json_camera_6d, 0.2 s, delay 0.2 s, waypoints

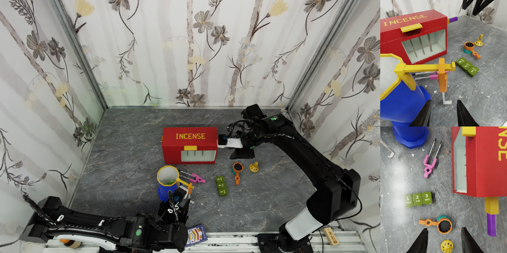R 174 108 804, -44 49 75, 0 -84 55, 41. L -23 272 721, 44 -34 83, 86 41 -29, 34. Camera 891, 1 -63 -77
{"right": {"position": [0.174, 0.108, 0.804], "rotation": [-0.900, -0.238, -0.366, -0.001, -0.836, 0.548], "gripper": 0.041}, "left": {"position": [-0.023, 0.272, 0.721], "rotation": [0.236, -0.847, -0.476, 0.865, 0.407, -0.295], "gripper": 0.034}}

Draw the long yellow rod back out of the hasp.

{"right": {"position": [0.194, 0.075, 0.857], "rotation": [-0.986, -0.071, -0.148, -0.018, -0.851, 0.525], "gripper": 0.042}, "left": {"position": [-0.022, 0.247, 0.690], "rotation": [0.268, -0.867, -0.420, 0.884, 0.394, -0.249], "gripper": 0.043}}
